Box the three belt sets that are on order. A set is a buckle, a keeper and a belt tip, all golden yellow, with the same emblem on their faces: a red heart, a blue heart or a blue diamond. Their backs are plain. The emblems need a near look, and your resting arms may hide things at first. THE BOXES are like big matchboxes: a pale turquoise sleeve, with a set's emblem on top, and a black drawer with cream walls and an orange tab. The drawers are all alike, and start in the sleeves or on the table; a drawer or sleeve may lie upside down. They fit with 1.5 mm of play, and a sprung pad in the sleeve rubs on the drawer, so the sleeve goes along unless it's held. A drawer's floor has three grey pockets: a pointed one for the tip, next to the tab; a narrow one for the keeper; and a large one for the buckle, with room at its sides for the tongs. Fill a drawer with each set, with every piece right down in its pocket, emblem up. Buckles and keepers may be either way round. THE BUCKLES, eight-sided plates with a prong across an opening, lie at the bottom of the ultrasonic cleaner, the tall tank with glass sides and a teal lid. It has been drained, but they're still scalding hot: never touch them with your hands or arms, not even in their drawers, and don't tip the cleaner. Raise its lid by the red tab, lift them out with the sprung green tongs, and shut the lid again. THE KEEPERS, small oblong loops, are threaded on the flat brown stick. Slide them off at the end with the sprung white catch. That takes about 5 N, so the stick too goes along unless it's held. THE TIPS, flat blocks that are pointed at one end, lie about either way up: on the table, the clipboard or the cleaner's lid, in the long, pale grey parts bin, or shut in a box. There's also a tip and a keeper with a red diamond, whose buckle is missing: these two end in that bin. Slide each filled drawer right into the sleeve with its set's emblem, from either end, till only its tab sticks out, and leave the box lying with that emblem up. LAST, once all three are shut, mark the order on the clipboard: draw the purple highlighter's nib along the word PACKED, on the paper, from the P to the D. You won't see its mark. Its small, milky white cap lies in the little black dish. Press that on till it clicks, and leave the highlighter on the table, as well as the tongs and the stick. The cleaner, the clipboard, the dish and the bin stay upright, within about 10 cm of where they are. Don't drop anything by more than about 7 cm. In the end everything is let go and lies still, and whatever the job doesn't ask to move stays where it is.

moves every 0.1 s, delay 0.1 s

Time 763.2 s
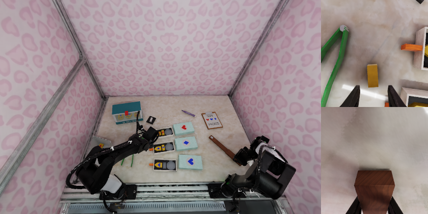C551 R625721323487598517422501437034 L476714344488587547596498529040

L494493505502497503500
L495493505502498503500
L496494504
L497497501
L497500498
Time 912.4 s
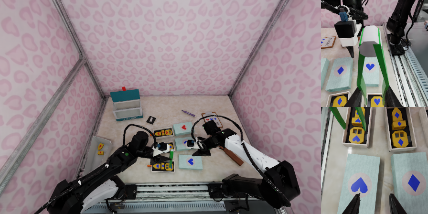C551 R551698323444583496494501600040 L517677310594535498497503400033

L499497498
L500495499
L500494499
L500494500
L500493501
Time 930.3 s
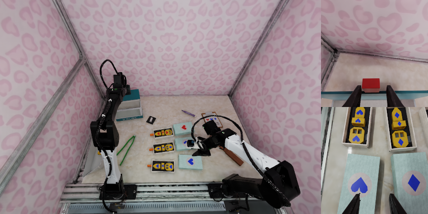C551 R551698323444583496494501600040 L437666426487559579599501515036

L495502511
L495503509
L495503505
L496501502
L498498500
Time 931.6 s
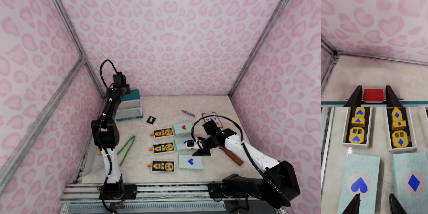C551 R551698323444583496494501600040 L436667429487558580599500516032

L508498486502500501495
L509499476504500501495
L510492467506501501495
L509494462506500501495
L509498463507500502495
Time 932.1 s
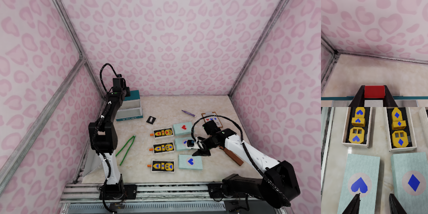C551 R551698323444583496494501600040 L437667423487555583599500515024

L506499475506499502495
L505501477506499501495
L505503478505499501495
L506505474504499501508
L505504478
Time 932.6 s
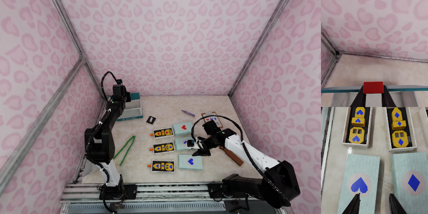C551 R551698323444583496494501600040 L438668415487546588599501514022

L505505479500499500500
L504505482
L504506481
L504507481500499500500
L504507481
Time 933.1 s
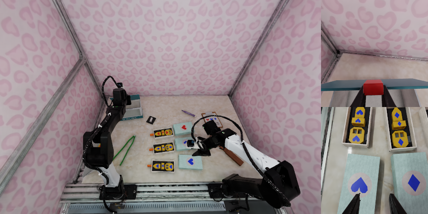C551 R551698323444583496494501600040 L439669411487544589599501514022

L504508481500498499500
L504507482
L504506485
L503505487
L503504488
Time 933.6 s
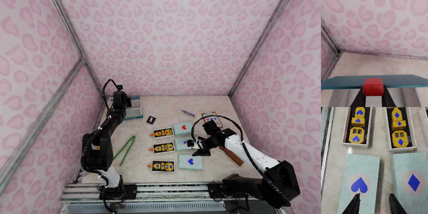C551 R551698323444583496494501600040 L440670409486542590599502514022

L503504488
L503504489
L503504489
L503503491
L502501494
L501499496
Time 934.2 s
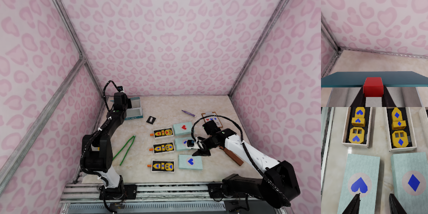C551 R551698323444583496494501600040 L440672407485543589599501516022

L501498497
L501498498
L501497499
L501497500
L501496500
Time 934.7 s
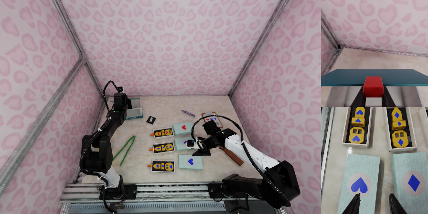C551 R551698323444583496494501600040 L440672406485544588599501516022

L501496501
L501496501
L501496501
L500496501
L501504494
L503512487500501500500
L503519483499501500500
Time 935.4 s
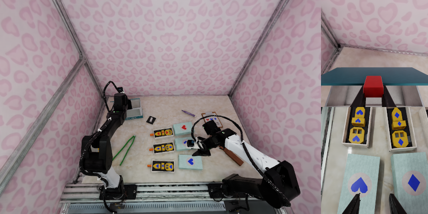C551 R551698323444583496494501600040 L440673404485545588599501516022

L503522485498500500500
L503525488498500500500
L502528490
L502525493497500499500
L501526496497500499500
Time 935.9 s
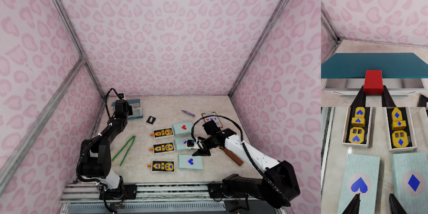C551 R551698323444583496494501600040 L442680397485546588599501516022

L501527497496500499500
L501527497495501500500
L501530497494501500500
L501533496493501499500
L501535496492501499500
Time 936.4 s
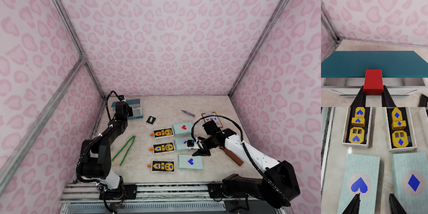C551 R551698323444583496494501600040 L442681397485544589599500516022

L501537497492501499500
L501539497491500499500
L501541497491500500500
L500542497490500499500
L501541498490501499500
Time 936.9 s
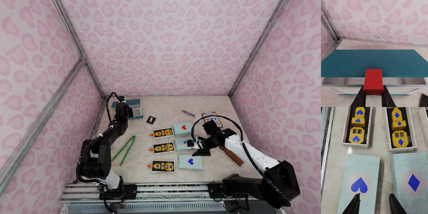C551 R551698323444583496494501600040 L442682396485543589599500516022

L501540498490501499500
L501539498490501499500
L501539498490500499500
L500538498490500499500
L500538499491500499500
L500536499491500499500
L500530499492500500500
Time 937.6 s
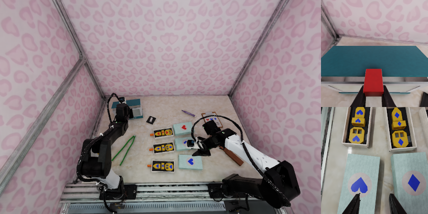C551 R551698323444583496494501600040 L442686396485546588599500517022

L500518501495501500500
L499509501
L500502502
L500498502
L501498502
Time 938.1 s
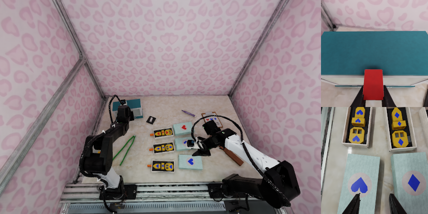C551 R551698323444583496494501600040 L442693395485552584599501517022

L501497502
L502497502
L502497502
L502497502
L502496502
L501496502
L501496502
R502492513499500502513 L501496502502500500522
R505484525499499504513 L501496502501500500522
R506476535499498506507 L498496501501499500512
R502479524500496506500 L496497500501497500500
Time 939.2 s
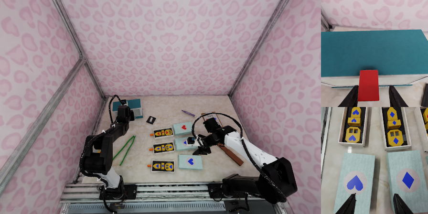C551 R552696329444583497496501600052 L443693395488552585599500513043

R501486522499494507514 L496497500501497500500
R502493524498494507514 L496497500501497500500
R502495526497494507507 L496497500
R503498531499495508511 L497497500
R503499531499494509511 L497497500
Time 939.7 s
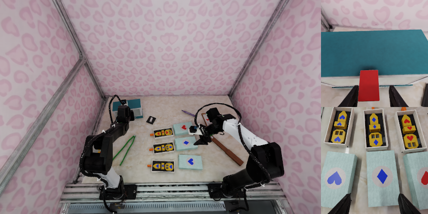C551 R555693342439579495493501600068 L443693395488552585599501514043

R502499526499495509506 L498497500
R502501527498495509509 L501490487
R501502526498494509509 L505483475501501500500
R501501525498495509505 L505481469
R502505527498495509506 L511492467498508501500
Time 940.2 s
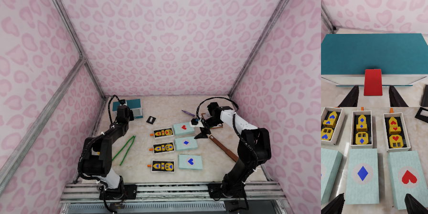C551 R557695356434575493489500599084 L443689393486549586599500516043

R503507528497495510506 L514508470495514502500
R501505523498496509500 L514521475493515502500
R502511522497496508500 L518524479492519502500
R501515520496496508500 L522521482494522502500
R501513520497497508500 L519517484495520502500
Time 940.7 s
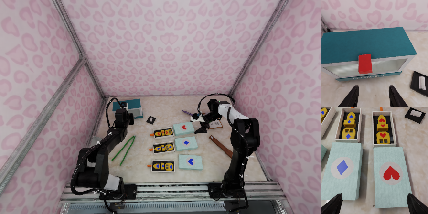C551 R559700369429570490485499599089 L447688386497550587600501503043

R502520518496497508500 L520516483496522502500
R502523517496497508500 L521515483497524502500
R501521517497498508500 L520514484498522502500
R500513508496499506500 L523514483498524502500
R499503499496499505500 L527515482498527502500
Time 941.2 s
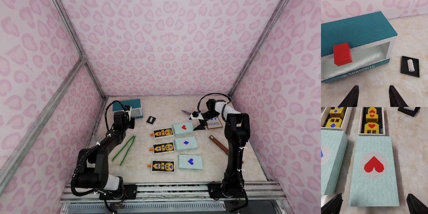C551 R560710379426566487482499598089 L453693382515553583598502481043

R497495497497499504500 L528516481498530502495
R497495497497500504500 L530520478497532502495
R497497496496500504500 L531525476496533501500
R497498495496500504500 L532530474494533501500
R498499496496500503500 L531531473493533501500
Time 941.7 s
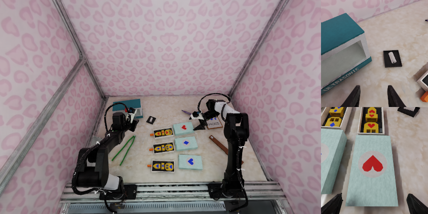C551 R560710379425565486481498598089 L461695379538553576588506452039

R499500497497500502500 L531529472493533501500
L532524473494534501500
L534519475496534500500
L533517475496534500495
L533519472495534499495
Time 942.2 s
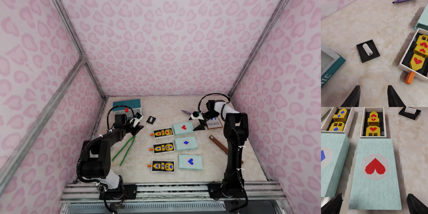C551 R560710378423562484481501598089 L470704373560558554564506423037

L531518471494533499500
L530517470494530498500
L526514471494526497500
L520510473494519496500
L517508475494517496500
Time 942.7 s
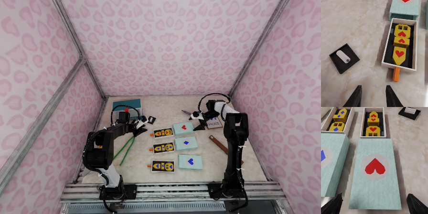C551 R560710378423562484481501598089 L477709370570561536540507409034

L516507477494515496500
L517507478493515496500
L517508477493515495500
L517507477492514495500
L516507477492514495500
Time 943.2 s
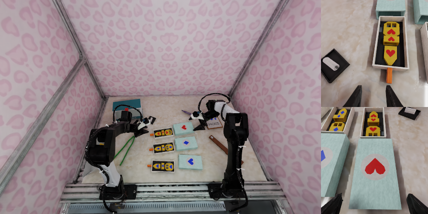C551 R560710378423562484481501598089 L480711368573563527528508404034

L514505478492511495500
L511503479493509494500
L509502480492506494500
L509501481492505494500
L508501482492505494500
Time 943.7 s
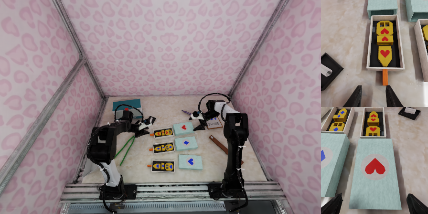C551 R560710378423562484481501598089 L481712367574563521522508403034

L508501482492505494500
L507501485493504495500
L506500489495503496500
L504499493497502497500
L502499497
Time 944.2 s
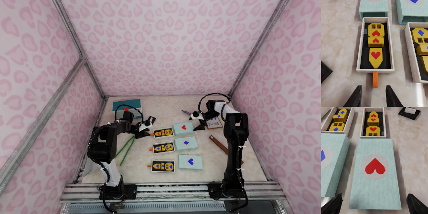C551 R560710378423562484481501598089 L483713363578561515518501402034

hold
hold
hold
hold
R497505500 L502507502
R494510499 L505514504
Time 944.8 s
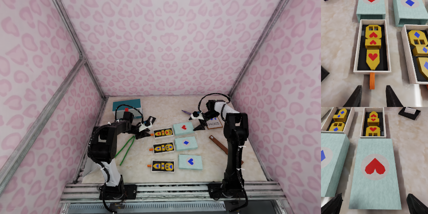C551 R560710378423562484481501598089 L484712362579560513517499401034

R493513498 L508518504
R494516496 L508519504
R494515495 L505515503
R493515494 L503514502
R492514494 L501514500
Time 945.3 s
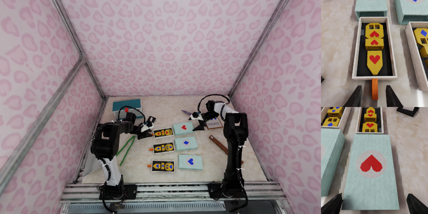C551 R560713380423563487482498598089 L487717364579560513516500401034

R491514493 L501515498
R491515493 L500513497
R490518493 L499510497
R491519493 L499508497
R492519493499497498500 L499507497
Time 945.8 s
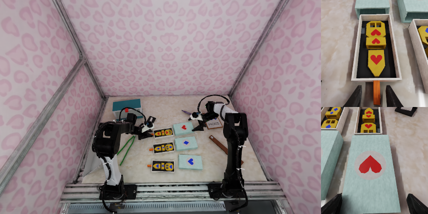C551 R559714380421561488484500599089 L488719365579559513516501401034

R493519493500497497500 L498507496
R493519493500497497500 L498507496
R493519493500497497500 L498507496
R494519493500496496500 L498504499
R494519493500496496500 L499503500
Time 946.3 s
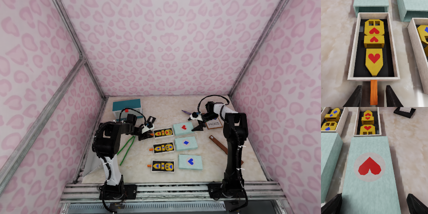C551 R558714380421560488485500599089 L487720364579559513517500401034

R495519493500496496500 L499502501
R496518493500496496500
R497518493500496495500
R498518494500497495500
R498518494500497495500
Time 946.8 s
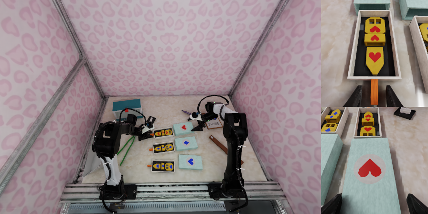C551 R557714380420559488485500599089 L487721364579560514517500402034

R498518494500497495500
R499518494500496494500
R499517495501496494500
R499517495501496494500
R500517495501496494500
R500517495501496494500
R500517495501496494500
R500517495501496494500
R500517495501496494500
R500518496501496494500
R500517496501496494500
R500517496501496494460 L500500499500501500465
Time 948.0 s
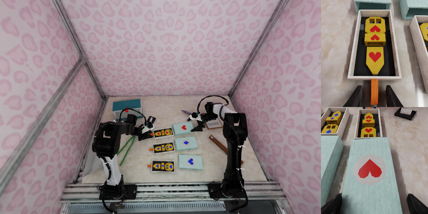C551 R557714379419558487485501599089 L487721364578560514517500402034

R500517496501496494460 L500500500500501500465
R501517497502497494460 L500500500500501500487
R505517497500498494460 L500500500500501500492
R506517498500499494460 L500500500500501500492
R508517500501499493478 L500500500500500500492
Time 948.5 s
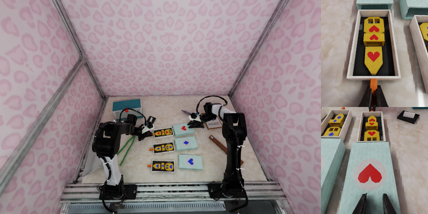C551 R555714377419556485483501598013 L487721364578560514517500401008

R509517502502499493500
R509517503502499493500
R509517503502500493500
R509517503501500493500
R509517503501500493500 L500495500499500501492
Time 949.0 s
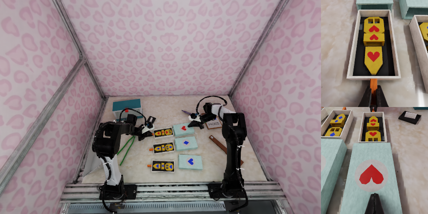C551 R554714377419556484482501598000 L487721364578560514517500401008

R509517503501500493500 L501491500
R509516503501500493500 L502488502499500505492
R509517503501500492500 L504486503499500507492
R509517503501500493500 L504485504500499509492
R509517503501500493500 L502487503501499508492
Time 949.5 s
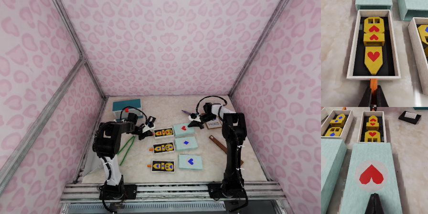C551 R554714377419556484482501598000 L488720364577563511516498401008

R509517503501500492500 L499487503501498508492
R509517503501500493500 L499487504501497508492
R509517503501500493500 L500486505500497509492
R509517503501500493500 L500486505501497509492
R509517503501500493500 L499488504501497508492
